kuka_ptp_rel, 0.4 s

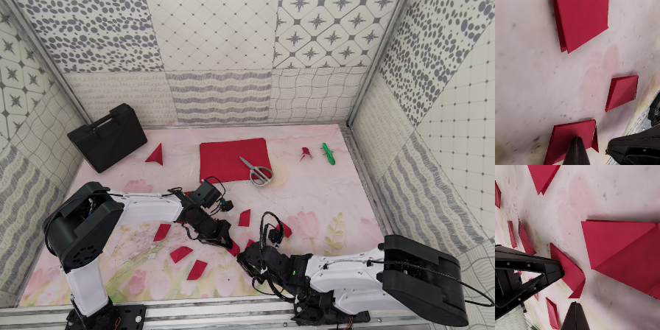R joints 67 68 12 14 13 100, 144 -61 26, 48 57 -67, -43 -52 -74, 0. L joints -45 110 60 -24 37 -26, 187 -25 15, -28 -59 -76, -29 -70 65, 0. Camera -106 -68 794, 62 -3 -79, -5 -100 0

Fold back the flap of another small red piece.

R: PTP_REL {A1 -0.02, A2 0.07, A3 0.17, A4 -0.11, A5 0.01, A6 -0.01}
L: PTP_REL {A1 0.05, A2 0.23, A3 0.36, A4 -0.50, A5 0.12, A6 0.63}
